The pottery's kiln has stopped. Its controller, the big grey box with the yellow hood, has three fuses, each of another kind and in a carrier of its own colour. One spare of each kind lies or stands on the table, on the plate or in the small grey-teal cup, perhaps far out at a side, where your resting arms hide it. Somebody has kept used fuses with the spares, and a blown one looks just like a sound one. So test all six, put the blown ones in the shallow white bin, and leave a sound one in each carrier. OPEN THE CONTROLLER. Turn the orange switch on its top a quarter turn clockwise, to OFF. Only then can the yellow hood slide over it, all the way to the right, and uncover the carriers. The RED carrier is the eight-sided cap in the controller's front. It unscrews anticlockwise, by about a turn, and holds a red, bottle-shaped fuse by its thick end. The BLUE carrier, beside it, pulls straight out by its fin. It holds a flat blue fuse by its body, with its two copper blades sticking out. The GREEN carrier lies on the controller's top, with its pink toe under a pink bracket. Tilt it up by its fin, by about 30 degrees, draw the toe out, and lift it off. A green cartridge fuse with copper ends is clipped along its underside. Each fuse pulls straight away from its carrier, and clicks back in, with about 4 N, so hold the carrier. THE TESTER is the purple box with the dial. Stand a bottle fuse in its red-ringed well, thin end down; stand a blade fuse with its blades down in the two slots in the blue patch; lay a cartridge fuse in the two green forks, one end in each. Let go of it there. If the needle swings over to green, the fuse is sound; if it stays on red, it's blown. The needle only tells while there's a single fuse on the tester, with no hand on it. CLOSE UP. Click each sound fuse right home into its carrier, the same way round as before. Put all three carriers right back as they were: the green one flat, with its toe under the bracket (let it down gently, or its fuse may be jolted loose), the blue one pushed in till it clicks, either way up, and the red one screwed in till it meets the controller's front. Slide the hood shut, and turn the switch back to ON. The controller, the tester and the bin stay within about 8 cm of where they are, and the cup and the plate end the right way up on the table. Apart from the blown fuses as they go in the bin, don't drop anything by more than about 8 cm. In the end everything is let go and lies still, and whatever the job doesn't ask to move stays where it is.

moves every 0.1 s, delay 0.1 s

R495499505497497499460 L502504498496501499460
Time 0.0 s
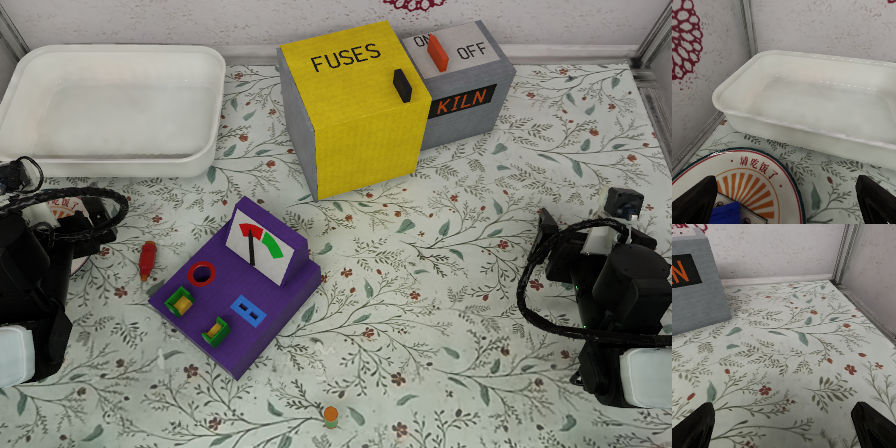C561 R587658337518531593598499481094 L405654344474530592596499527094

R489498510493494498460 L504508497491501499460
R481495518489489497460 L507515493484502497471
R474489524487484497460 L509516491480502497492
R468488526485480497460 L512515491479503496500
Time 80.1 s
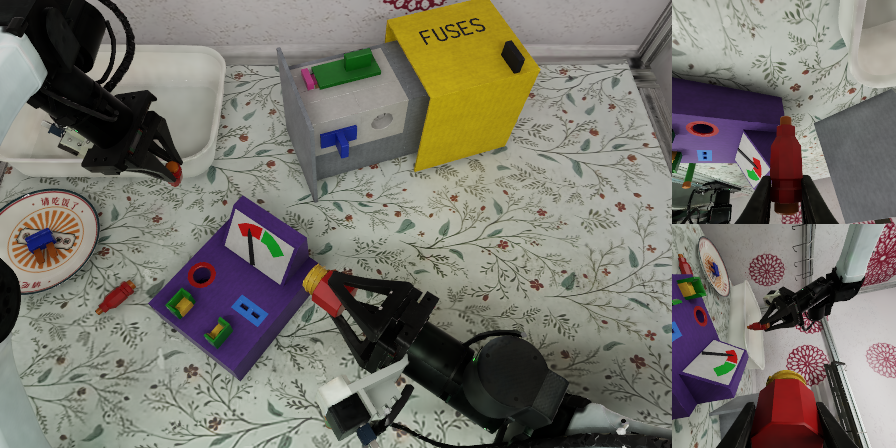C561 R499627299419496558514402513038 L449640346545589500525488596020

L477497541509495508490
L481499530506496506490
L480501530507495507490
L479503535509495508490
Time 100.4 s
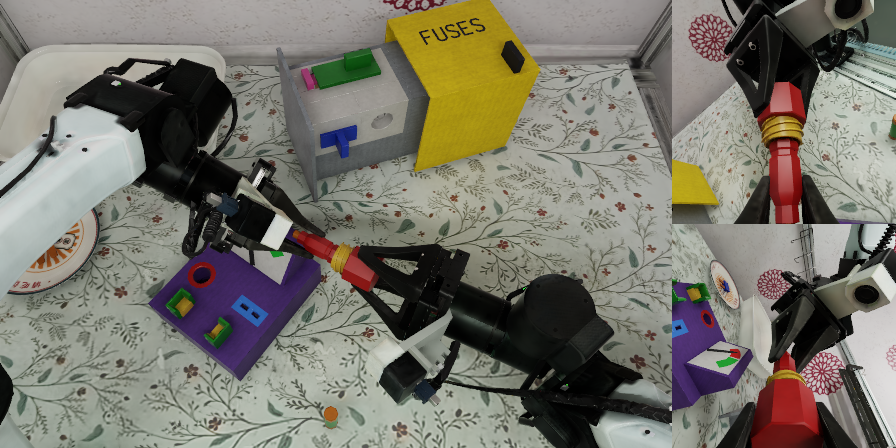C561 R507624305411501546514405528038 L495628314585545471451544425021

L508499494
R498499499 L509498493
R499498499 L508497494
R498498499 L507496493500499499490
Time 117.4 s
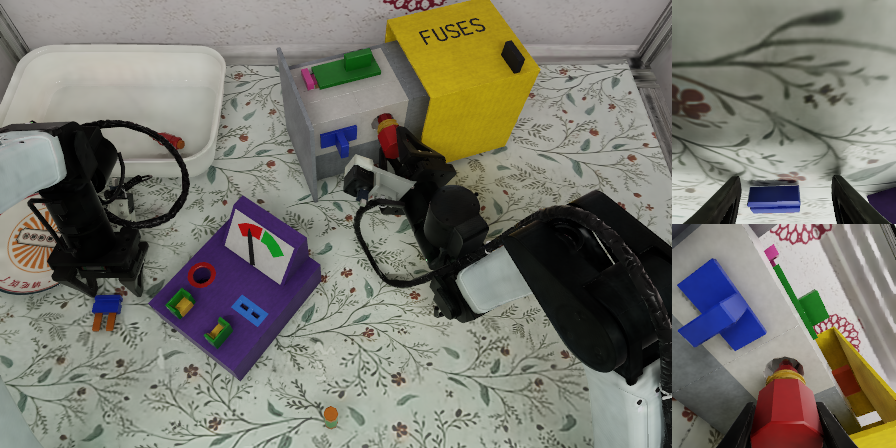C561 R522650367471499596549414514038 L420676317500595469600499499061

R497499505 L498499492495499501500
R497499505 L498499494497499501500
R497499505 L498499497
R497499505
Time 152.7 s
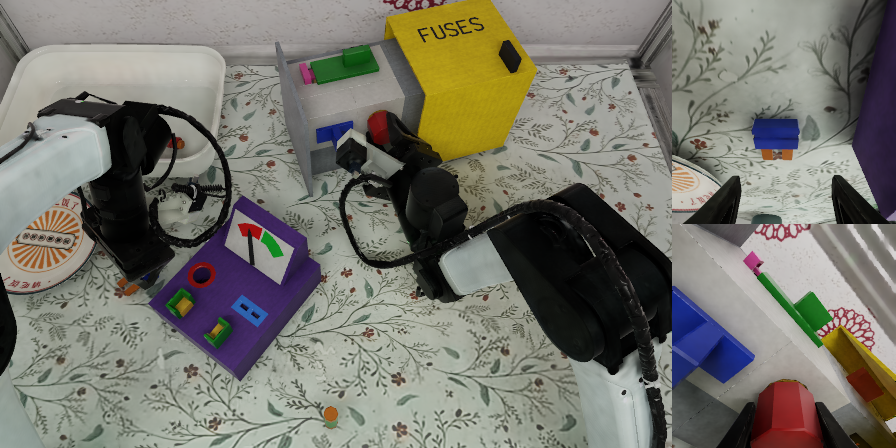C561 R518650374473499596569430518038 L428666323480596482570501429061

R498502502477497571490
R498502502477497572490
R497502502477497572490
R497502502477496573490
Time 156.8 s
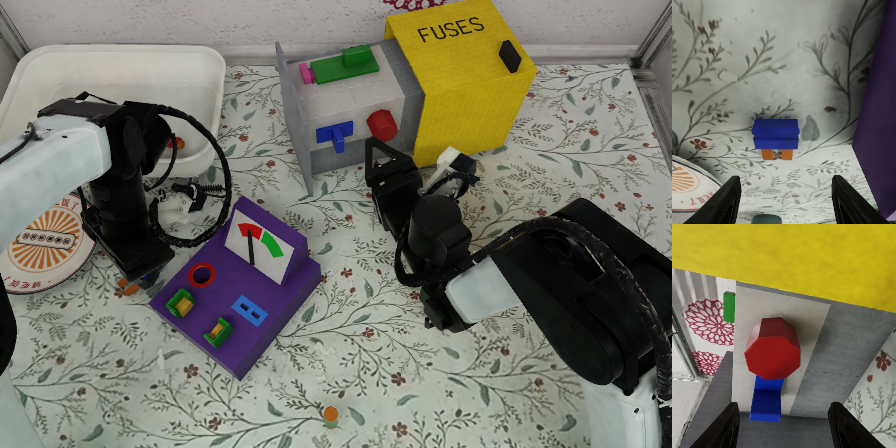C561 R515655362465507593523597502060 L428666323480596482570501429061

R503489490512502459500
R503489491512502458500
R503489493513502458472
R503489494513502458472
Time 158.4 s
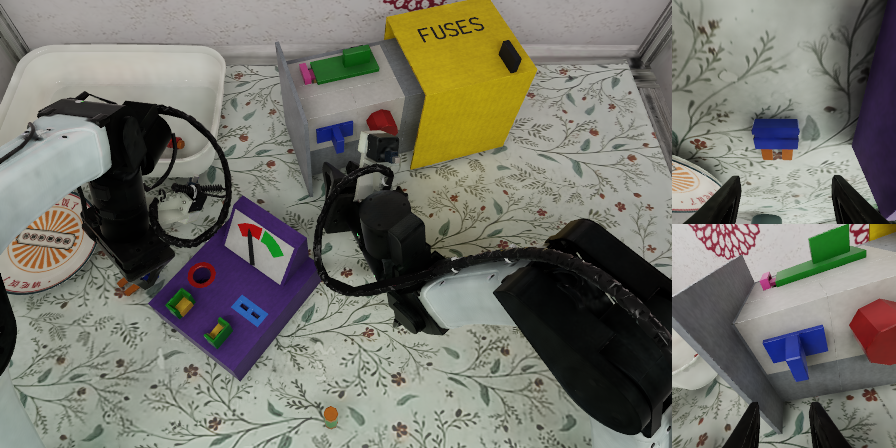C561 R502653358466520592591530528033 L428666323480596482570501429061

R507494507512502474500
R507496507511502476500
R508496506509503479500
R508494505508503482500
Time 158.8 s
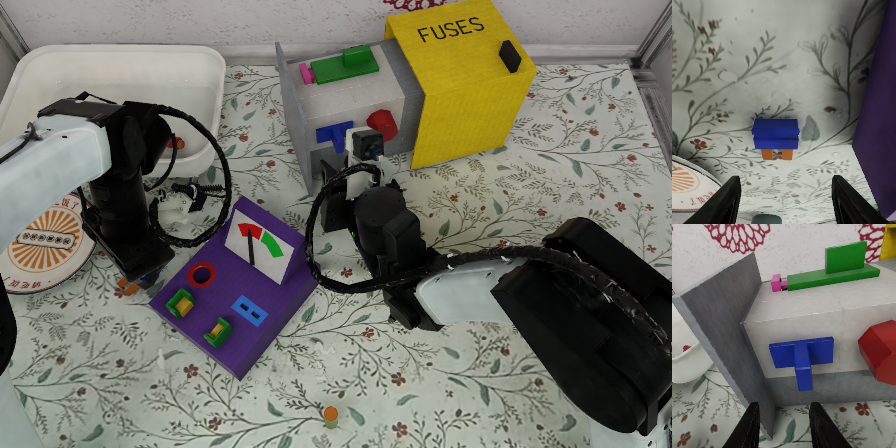C561 R501653359466519592594516531033 L428666323480596482570501429061

R509494504508503485500
R510494504508503486500
R510493505508504487500
R510493504508504487500
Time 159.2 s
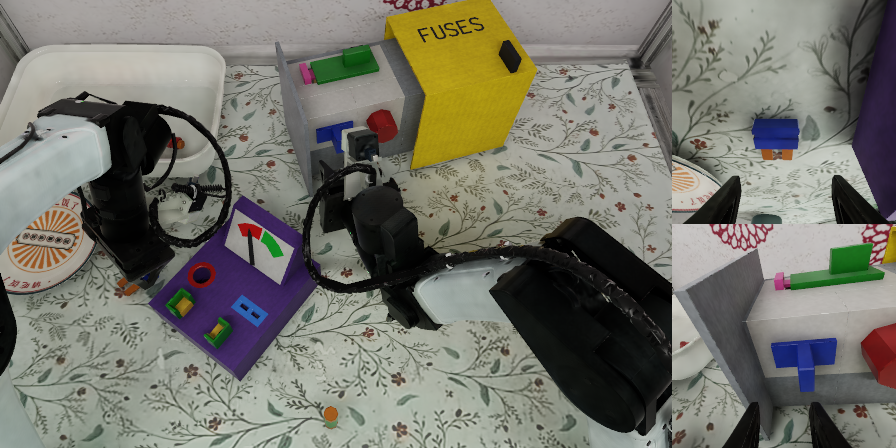C561 R501653359467520592594513531033 L428666323480596482570501429061

R509494504507503488500
R506494503506502490500
R504495502505500492500
R503495501504500493500
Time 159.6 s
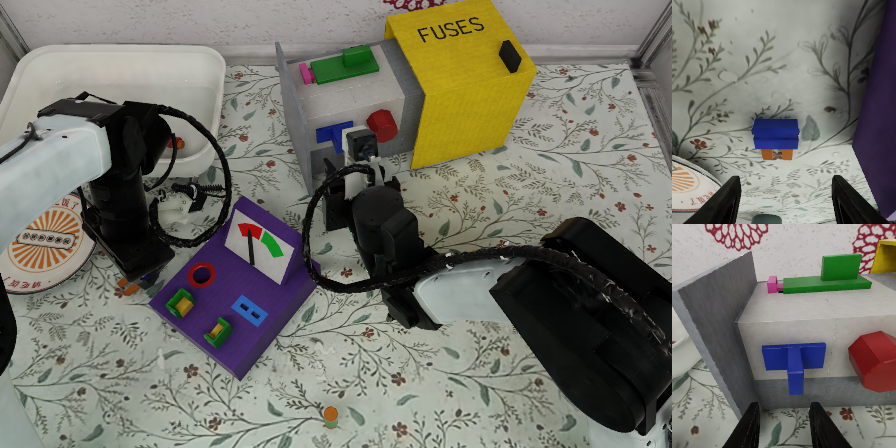C561 R503652360471519594596506528033 L428666323480596482570501429061

R501497501503499495500
R500498500501499497500
hold
hold
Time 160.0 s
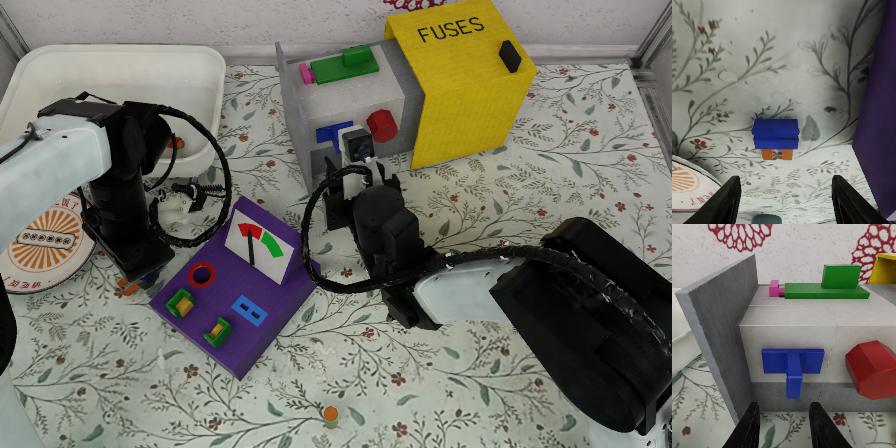C561 R503651360472517594596500529033 L428666323480596482570501429061

hold
R500500506
R500501512500501500500
R499501521
R499506528
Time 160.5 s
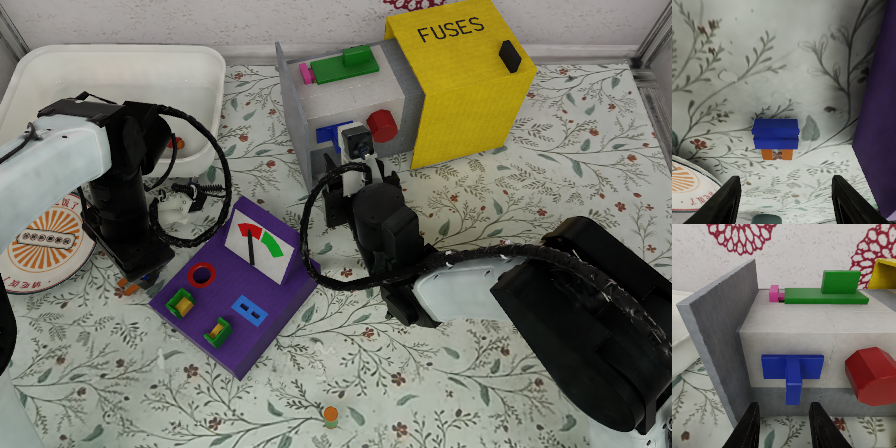C561 R503650361472515595596500528033 L428666323480596482570501429061

R500513526498501498493
R500516522497501497493
R499515513496500497500
R498512507496499498500
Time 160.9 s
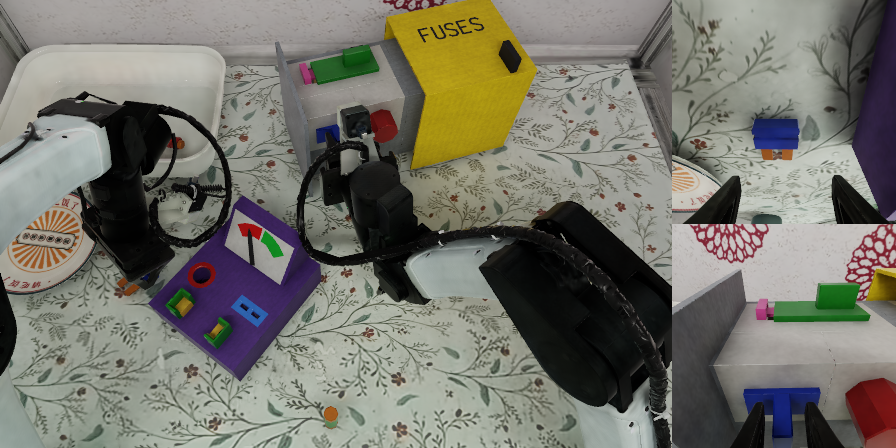C561 R503649369474514596597500526026 L428666323480596482570501429061

R500511503497499498500
R501511502497499498500
R501510503497500499500
R501510503497500499500
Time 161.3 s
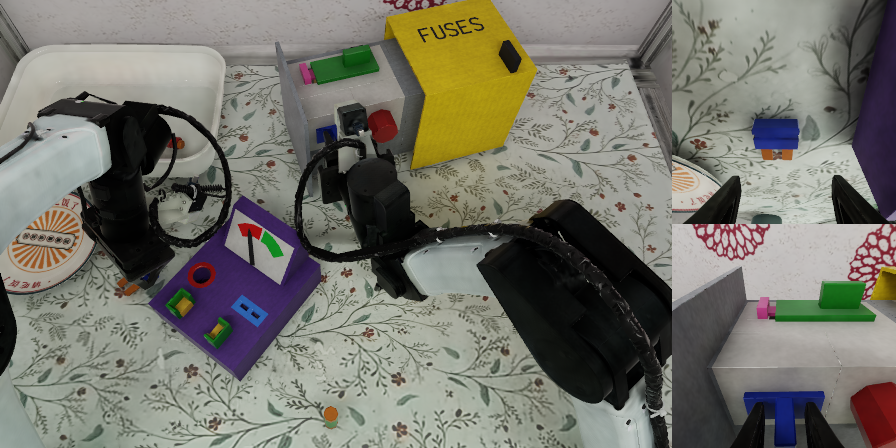C561 R502650370474515595596499527026 L428666323480596482570501429061

R501509503498500499474
R500507502498500499474
R501504501499500500489
R502504501499501500489
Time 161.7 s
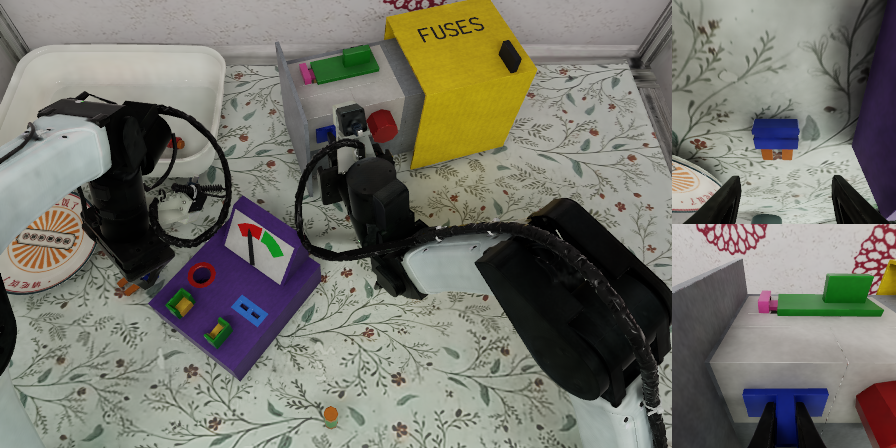C561 R502651370473516595596499528012 L428666323480596482570501429061

R500507498498500499489
R498510494497499498490
R498512492497499498490
R498515489496499497490
R500512487497499498490
R503510485497500498490
R507507480498500499490
R509504476498501499490
R510504472 L499496502501503497492
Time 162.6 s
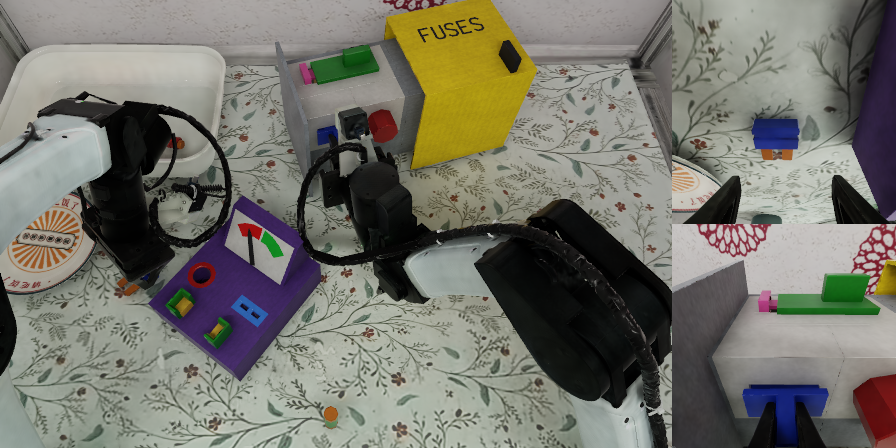C561 R502651368472515595596500528012 L428666323480596482570501429061

R510505471497501499490 L498491504502506494492
R511505467498501499490 L502485505503510489494
R512504463 L505479506504513484500
R509496465 L511475505504514480500
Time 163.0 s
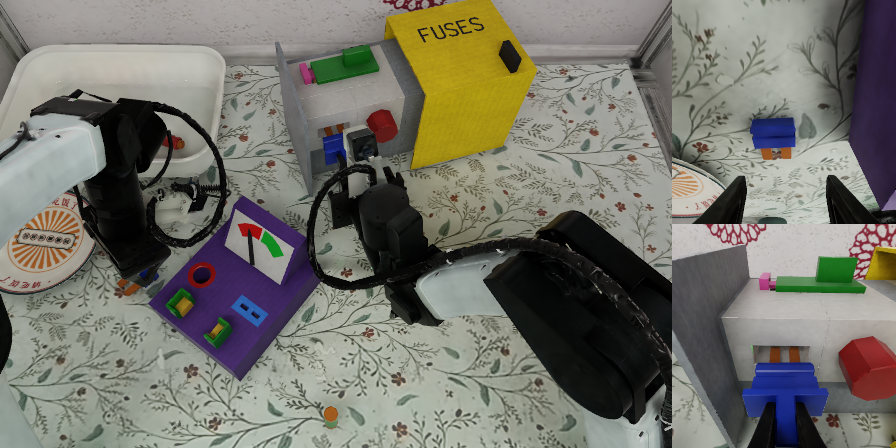C561 R506654361473517595596499528012 L428665323485597484566498425053

R507495468 L517474504503515478500
R507490468500497501490 L524473501503516477500
R507477467502493504490 L528473498502516476500
R504462462504487507490 L530473495501515476500
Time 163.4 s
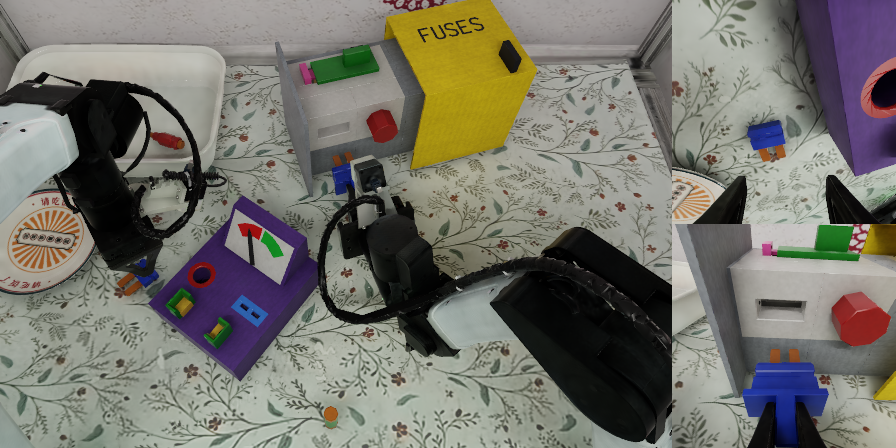C561 R509659351473524593596495529012 L432659324502599487554489416053

R498456457504481510490 L531472494501514476500
R494462463504482509490 L525477494501510480500
R491464461503479510490 L527476492501510479500
R490466459501477510490 L530474491501511477500
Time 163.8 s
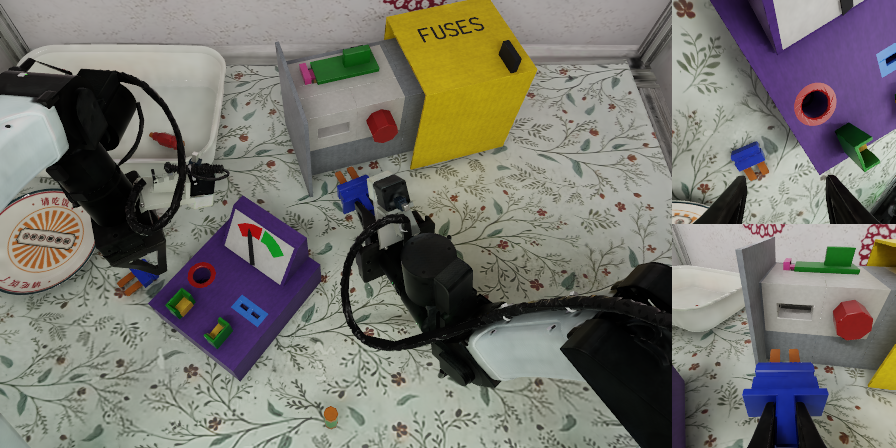C561 R511652340459522588591500542012 L440654323519597486539479410053

R493472466501481509490 L525478493502508481500
R491469467500480510490 L528475492502509480500
R488472465498478511490 L532473489502510478500
R487474459496475511490 L538470486501511474500
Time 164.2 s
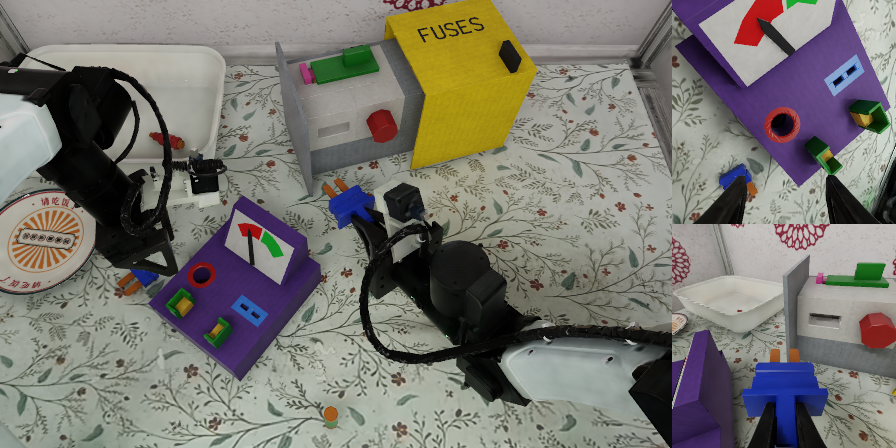C561 R509646332442520579581506558012 L446650320534593484528474408053

R484472457495473512490 L541468484501511472500
R481476456495472511490 L543467482502511471500
R481480454494471510490 L543466480502511470500
R481486450495470509490 L542468478501511470500
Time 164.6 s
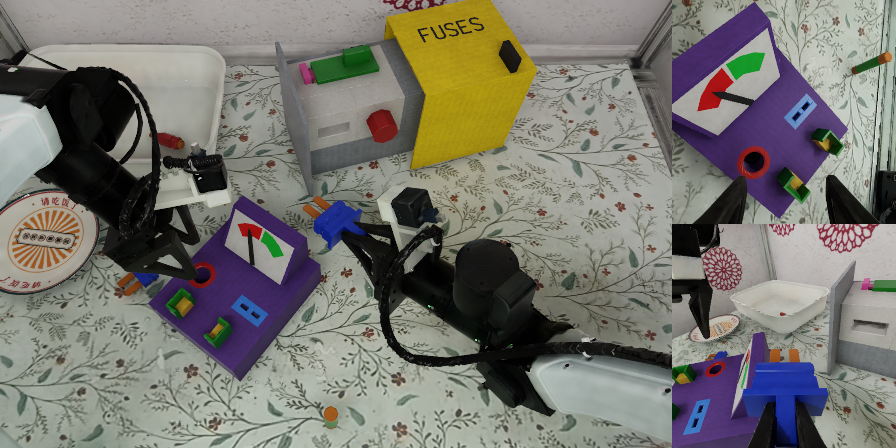C561 R505640323424518563565517574012 L456643317552583480512470405053

R482487450496472508490 L539472477500511472500
R486488458498477507490 L530478482499508477500
R489487462500481507490 L525481485499507480500
R492487465501483506490 L521484487500506483500
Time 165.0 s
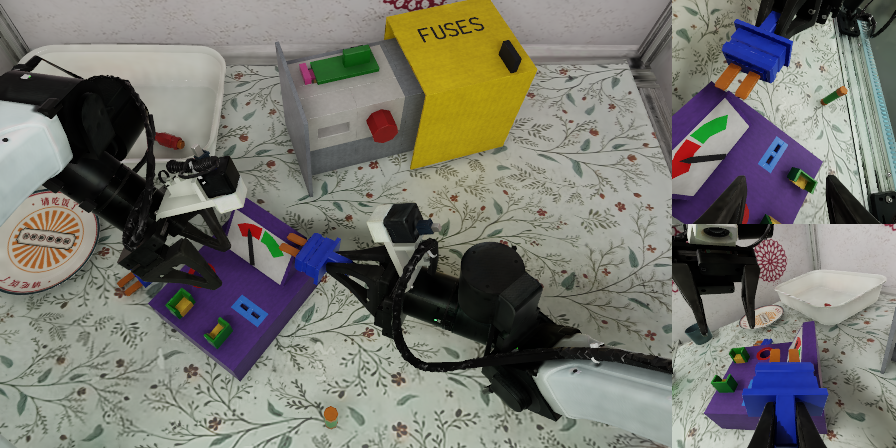C561 R500640313411518543546525585012 L466638311566571475496470405053

R493486467502485506490 L520486487500505485500
R493484470503486507490 L518487488500505486500
R494483473504488507490 L515488490500503488500
R495483476504489507490 L513489492500503489500
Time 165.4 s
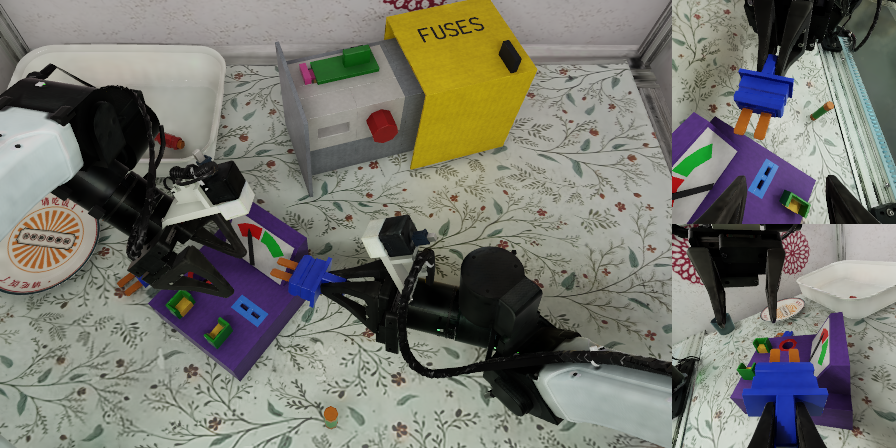C561 R498641307407518532536528589012 L471636308572563471488470405053

R495484477504490506490 L511491492499503490500
R495486477504491506490 L511492493500503491500
R496488477504491505490 L511493493499503491500
R497488479504492505490 L511494493499502492500
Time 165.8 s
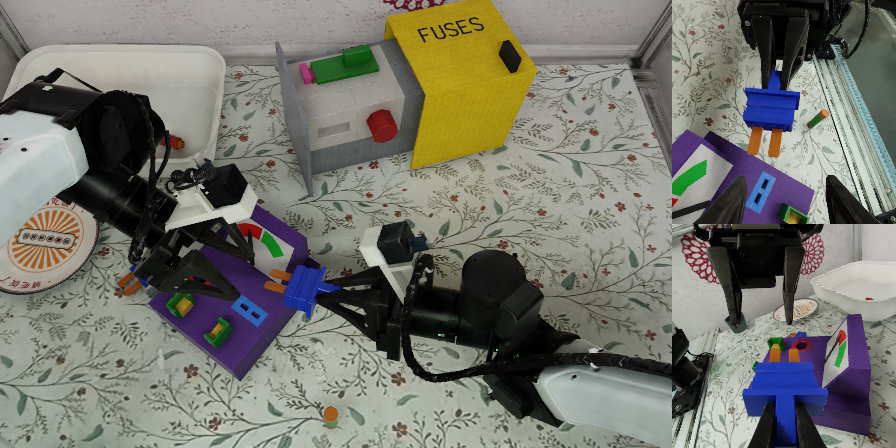C561 R497640304405516526529529591012 L473636307574560469483472406053

R498488483504494505490 L509494495499501493500
R498488485504495505490 L506494497499501494500
R498488487504496505490 L505494499500500495500
R499489488503496504490 L505494499500500495500
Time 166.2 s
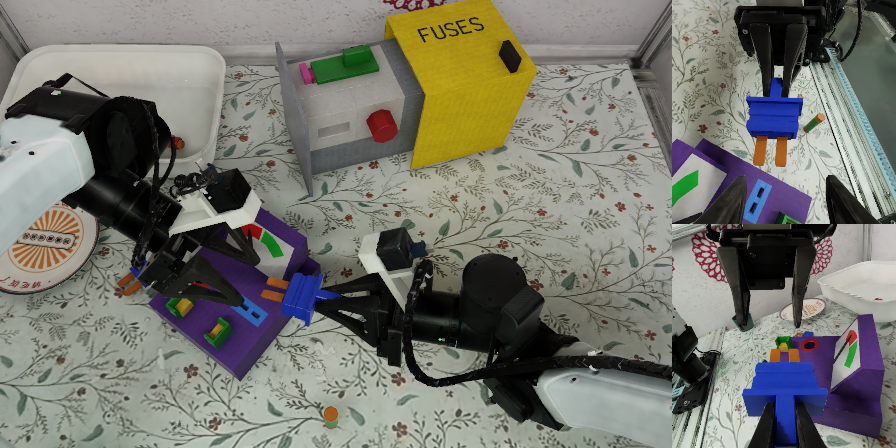C561 R496640302404514523526529592012 L474636306575558467481472406053

R499490488503497504490 L504495499499500496500
R499491488503497504490 L503496499
R499490491503497503490 L501498499
R500489495503498503490
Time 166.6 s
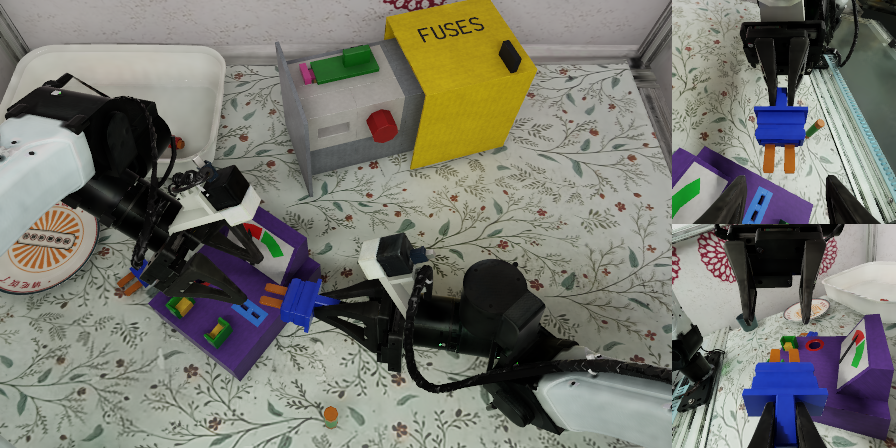C561 R496640300403513521524529593012 L475634306577555468480473406053

R500491498503499502490
R500495499
hold
hold
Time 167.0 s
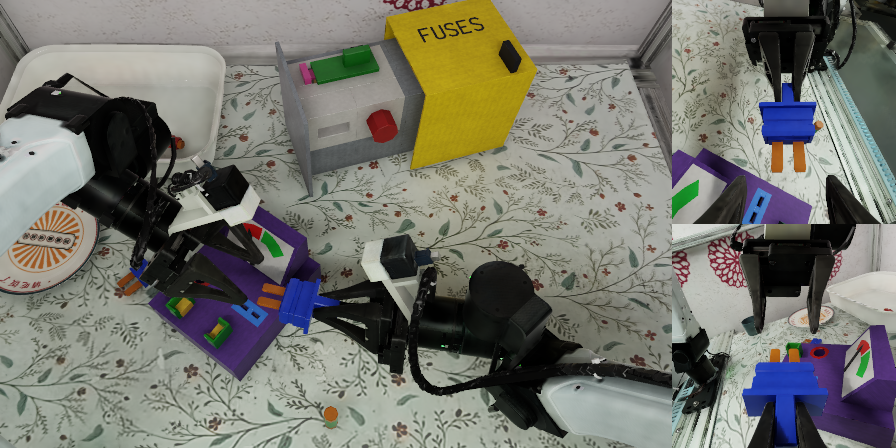C561 R496637299403510520522527594012 L475634305577554467479472406053

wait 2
L504504499
L507506497501499500500
L512511495
L516513494502498498500
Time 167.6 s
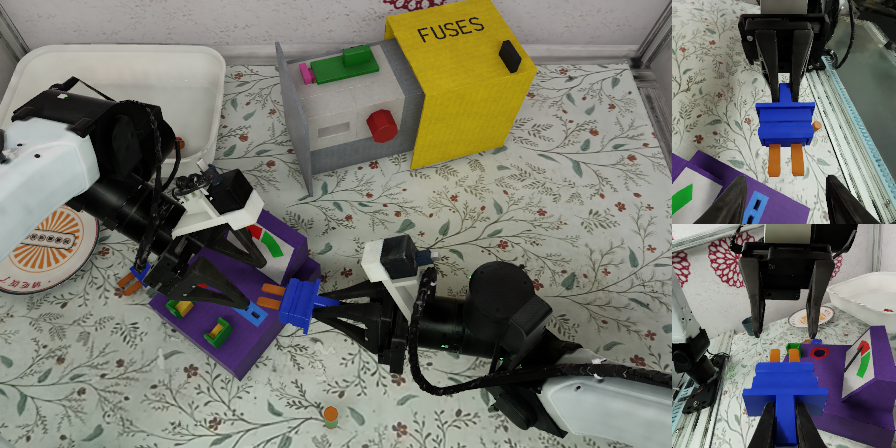C561 R496637299402510520522526594012 L476635304577554466479471407053

L516510497504497498490
L515508500504497497490
L510503505504497497494
L506500507504497498500
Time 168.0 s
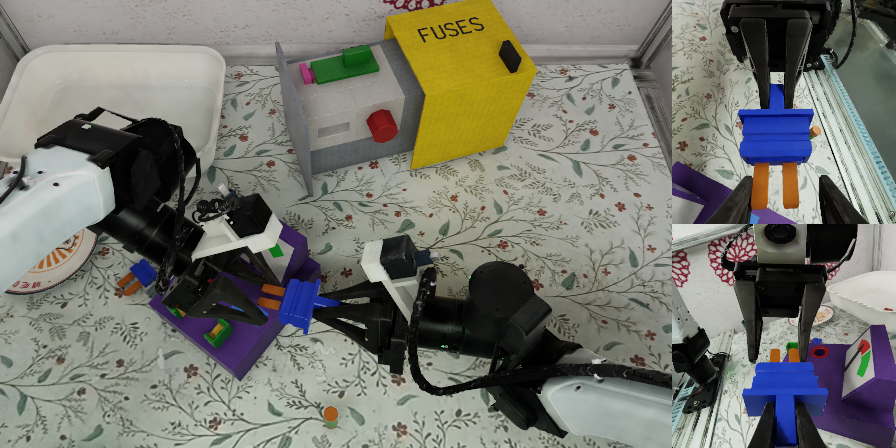C561 R496637299403510520522527594012 L480639300577554466479471407044

L504499506503498498500
L503499504503498498500
L502498503502499499500
L502498502
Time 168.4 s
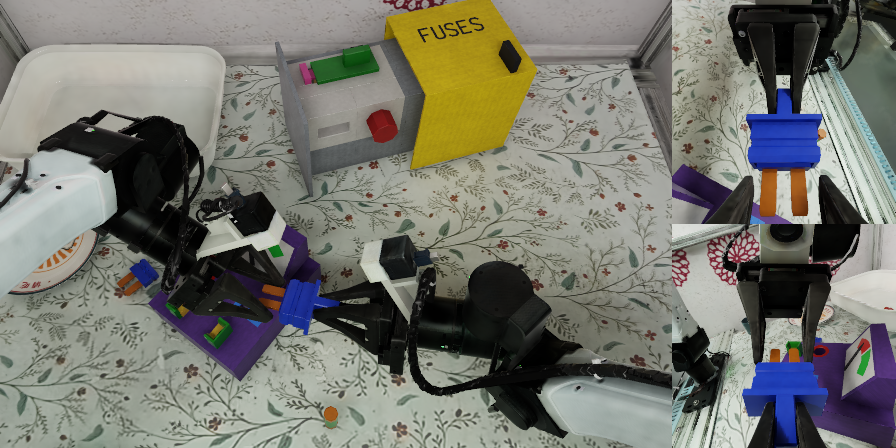C561 R496637299403511520522527594012 L481640301578553467480472406043

L502498502502499499460
L502498501502499499460
L501499501501499499473
L501500501501500499473
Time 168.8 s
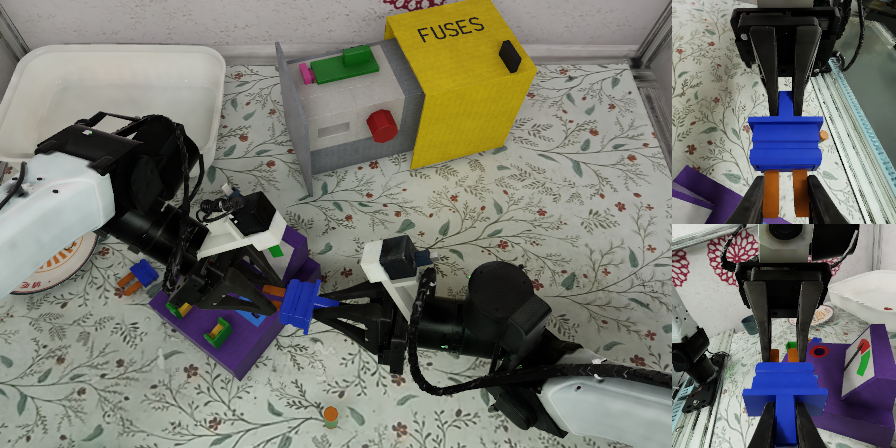C561 R496637299403511520522526594012 L482639302578554469481473406028

R502502501499501500490 L498502502500500501473
R504504502498501499490 L495503504501499502490
R506506501 L494504504
R508507501497501499490 L493505504500499503490
R510507499497501499490 L494505503500499503490
R512507498497501499490 L494504503500499503490
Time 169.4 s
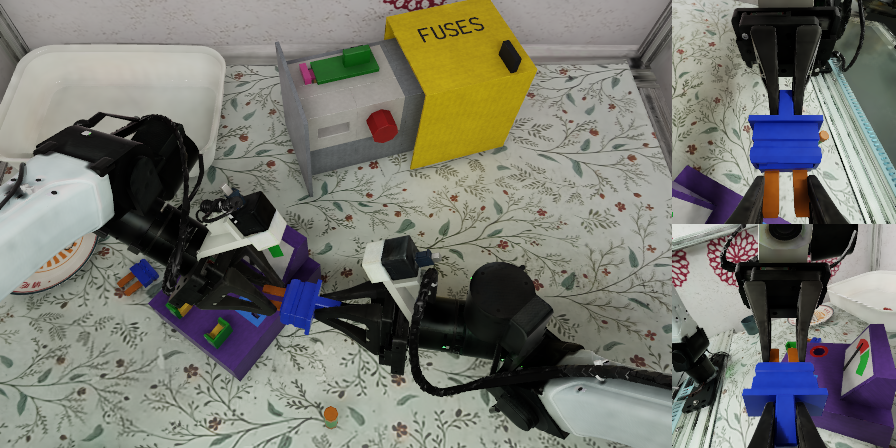C561 R496637299403511520522526594012 L482639302579554469481473406028

R516508497497500499490 L494505503501499503490
R517508497497500499490 L494505503500499503490
R512507498497500498490 L494505503500499503490
R510506497498499499490 L496503501
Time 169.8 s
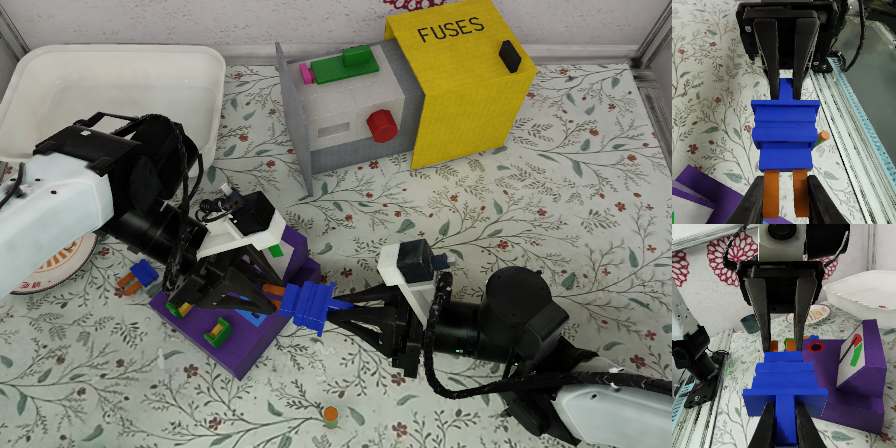C561 R500637299403510521523527593012 L482639302579554470481474405028

R510504497 L498502499500501502490
R512504497 L501501498
R509502498 L501501498
R508501497500499500490 L503500497500501500490
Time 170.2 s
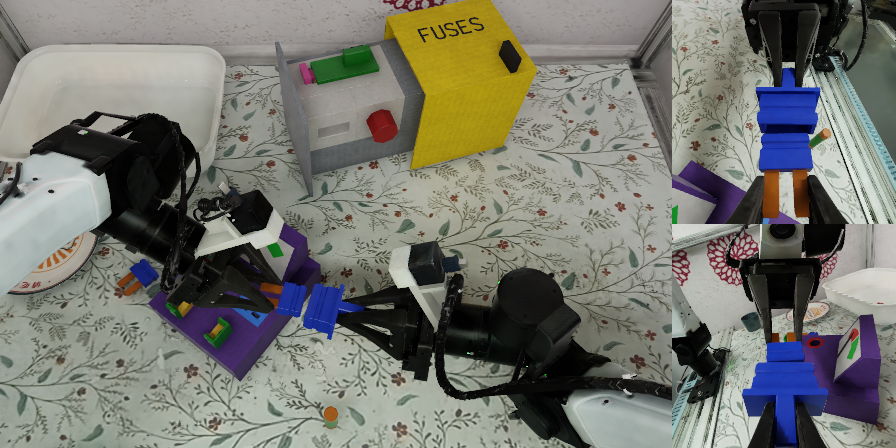C561 R503637298403511521523527593012 L481640302578554470482474405028

R509503498 L504499497499502499490
R509504498 L504499497
R507503499 L503499498
R504503499 L503498498
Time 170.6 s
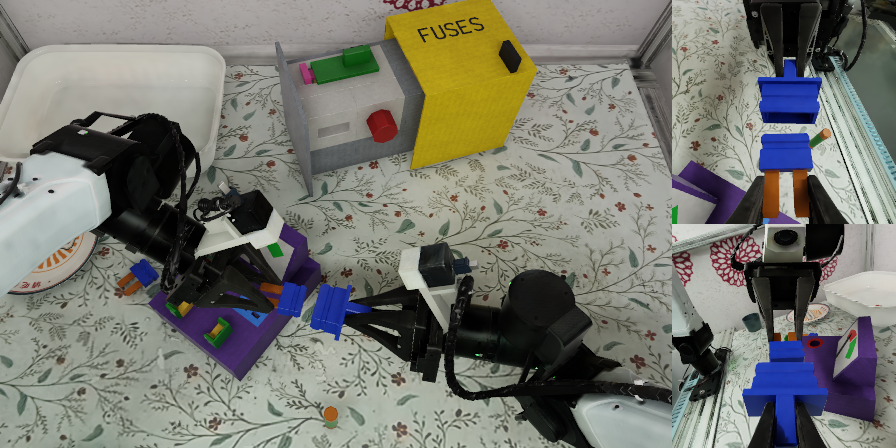C561 R505637297403510521523526594012 L481640302578554470482474405028

R503505499 L503498498
R503505500 L503499498
R503505500 L503498498
R503504500 L503498498
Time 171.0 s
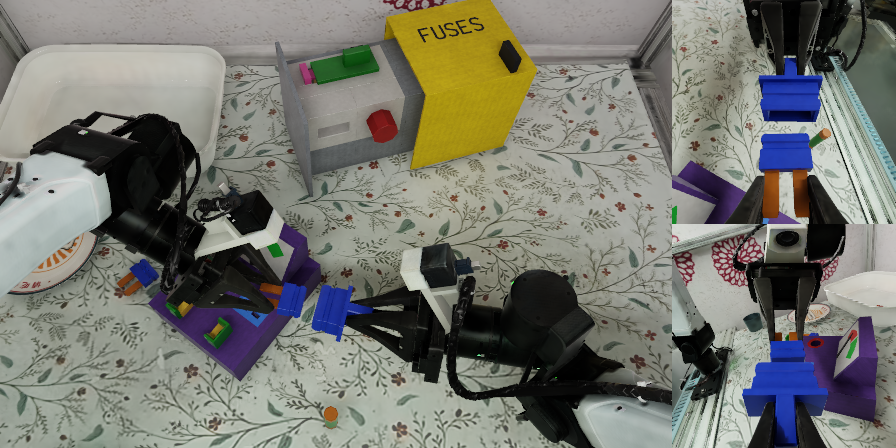C561 R505637297403510520522527594012 L481640302578554470482474405028

R501503500 L503499499
hold
hold
hold
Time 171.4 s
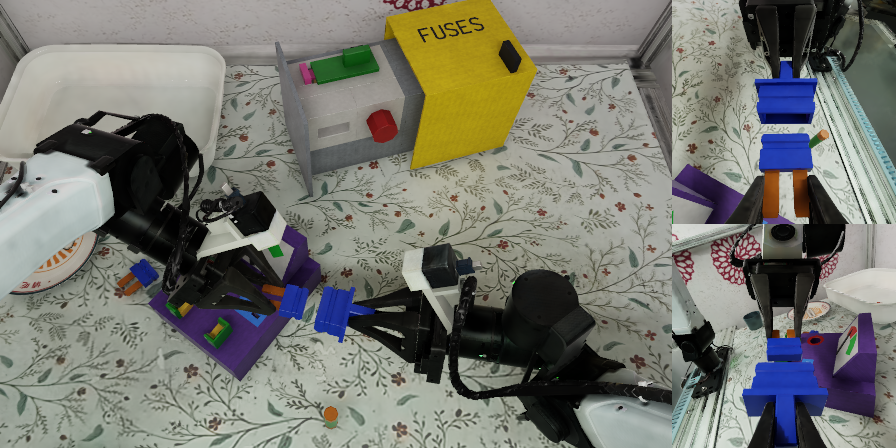C561 R505637297403511520522527594012 L482639302578554469481473406028

hold
hold
hold
hold
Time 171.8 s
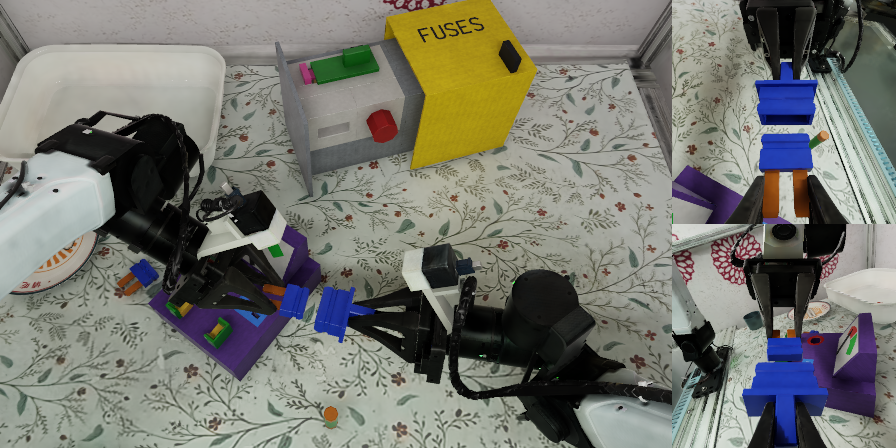C561 R505637297403511520522527594012 L482639302578553469481473406028

L490503492501498503490
L480505485502496505490
L470510476504495509490
L463513474507494512490
L460517475508494514490
L458522476509496515490
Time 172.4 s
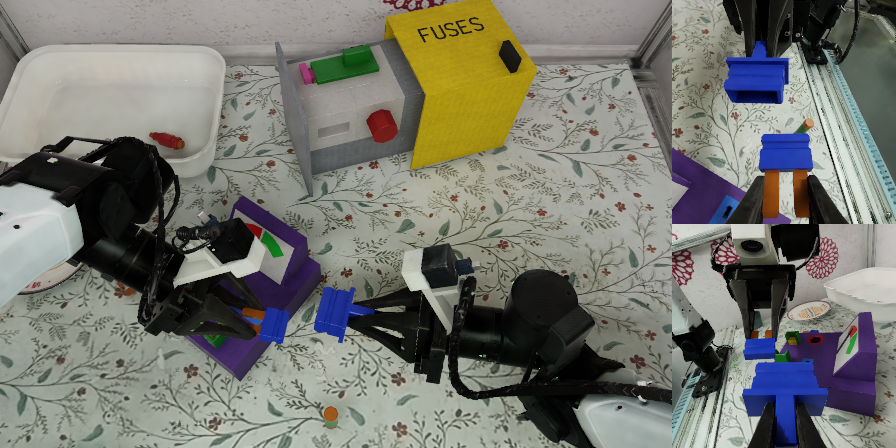C561 R505638297403511520522528594012 L475640294577557473485474405028

L457526476510497516490
L457527475510498516490
L466522481508500513490
L467524482508501512490
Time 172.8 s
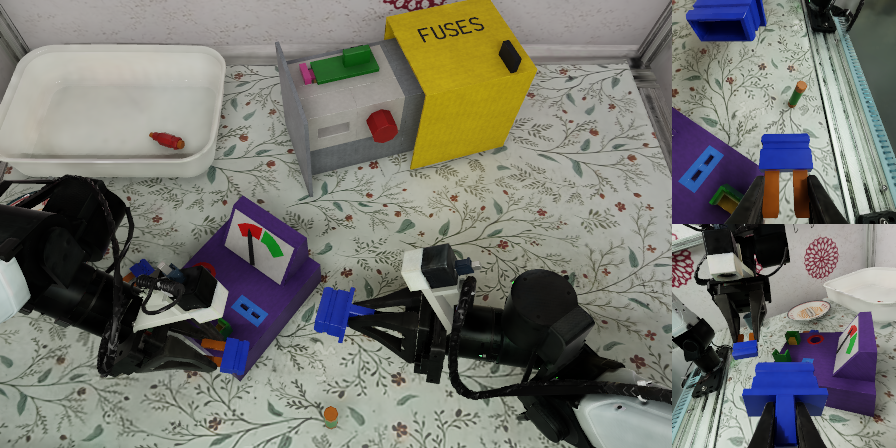C561 R505638297403511520522528593012 L464645287572567482492482402028

L465529481509501512490
L460534477509501513490
L467528481509502512490
L469531484508502511490
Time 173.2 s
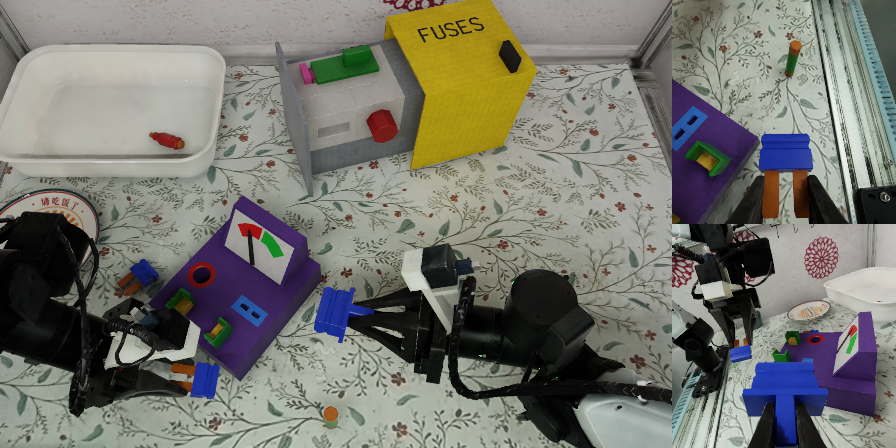C561 R505638297403511520522528593012 L455651282567573489495489401028

L469535484507501511490
L465541483507499511490
L472532489507501510490
L476535493507500509490
